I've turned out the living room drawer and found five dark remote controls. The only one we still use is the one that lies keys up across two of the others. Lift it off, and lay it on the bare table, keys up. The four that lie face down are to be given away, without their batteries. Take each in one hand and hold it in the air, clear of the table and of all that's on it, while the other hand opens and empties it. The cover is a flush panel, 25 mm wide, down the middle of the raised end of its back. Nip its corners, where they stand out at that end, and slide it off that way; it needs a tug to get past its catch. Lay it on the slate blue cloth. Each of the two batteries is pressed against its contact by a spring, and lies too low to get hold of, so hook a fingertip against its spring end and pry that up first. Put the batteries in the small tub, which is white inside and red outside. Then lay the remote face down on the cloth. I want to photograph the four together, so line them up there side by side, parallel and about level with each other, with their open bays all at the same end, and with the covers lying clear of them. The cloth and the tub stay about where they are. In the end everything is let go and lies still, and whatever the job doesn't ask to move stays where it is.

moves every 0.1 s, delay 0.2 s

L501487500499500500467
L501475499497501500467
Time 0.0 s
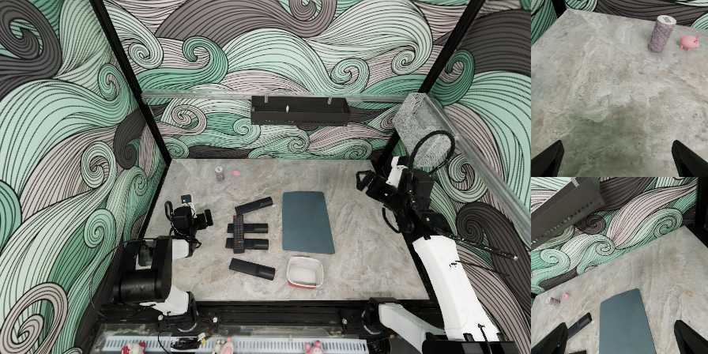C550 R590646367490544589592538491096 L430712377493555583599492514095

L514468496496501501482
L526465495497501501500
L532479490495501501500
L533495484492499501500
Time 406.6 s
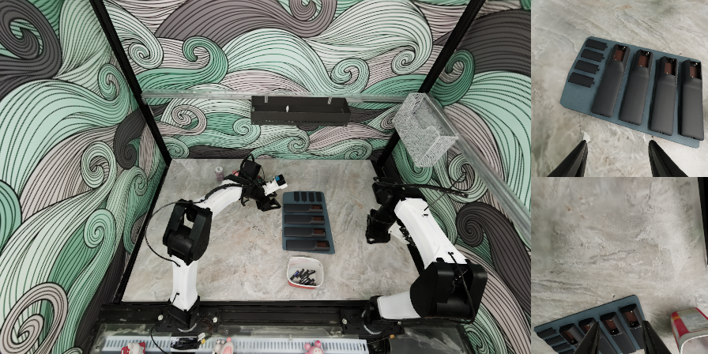C550 R594688337502600500470500405039 L515697383571569513523495403053

R502501499 L486488503504496501500
L486488503504496501500
L488488503504496501500
L491489504504497501500
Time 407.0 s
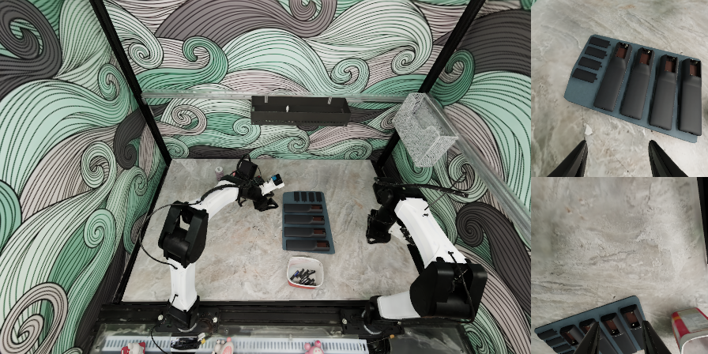C550 R594688337502600499469500405039 L512696383571569515525495403053

L493490504504497500500
L494491505504498501500
L495491505504498501500
L495490505504498501500
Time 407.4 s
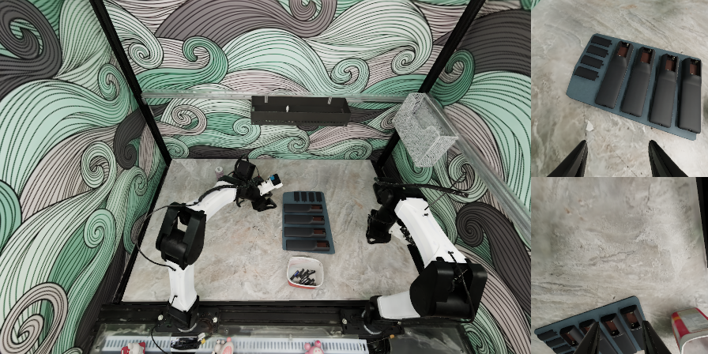C550 R594688337502600499469500405039 L511695382571569516526496404053

L495490505504498501500
L496490505504498500500
L497493504
L499497502
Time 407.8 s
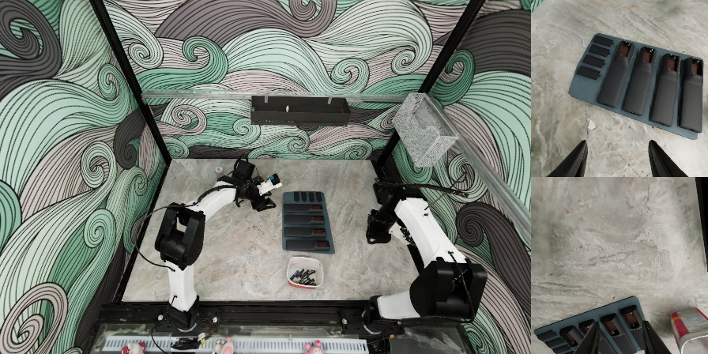C550 R594688337502600499469499405039 L510694383570569518527498404053

hold
L500502500
L500502499
L500502499
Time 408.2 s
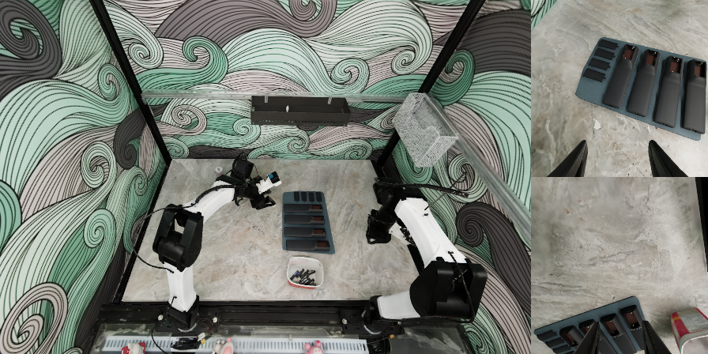C550 R594688337502600499469499405039 L510692384570568520528500404053

L500502499
hold
hold
hold
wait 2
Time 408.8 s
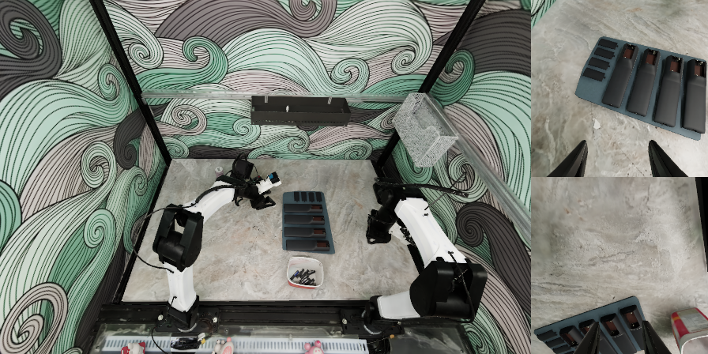C550 R594688337502600499469499405039 L509693384570569520528500404053

hold
hold
hold
hold
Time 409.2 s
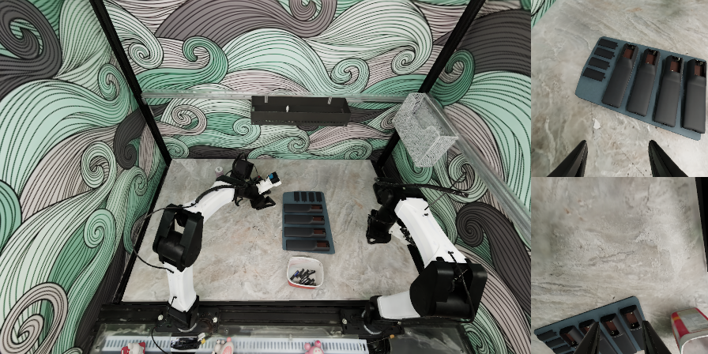C550 R594688337502600499469499405039 L509693384570569520528500404053

hold
hold
hold
hold
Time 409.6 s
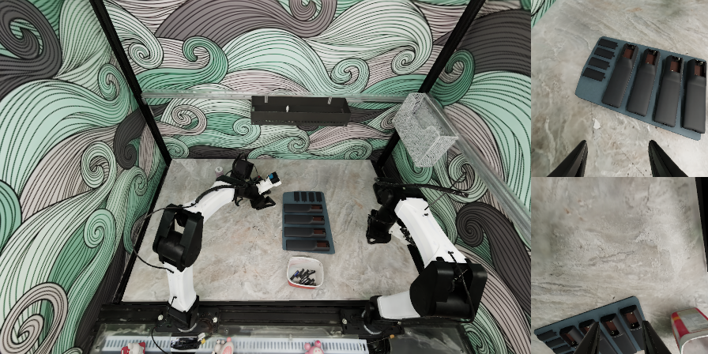C550 R594688337502600499469499405039 L509693384570569520528500404053

done
